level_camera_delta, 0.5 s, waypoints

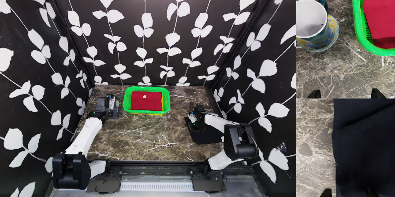R 340 850 395, -2 99 12, 99 0 14, 42. L -227 707 460, 6 78 63, 100 0 -9, 59. Camera 880, 1 77 63, 100 -1 0

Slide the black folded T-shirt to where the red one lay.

R499506511503500500501 L500500500500500500501
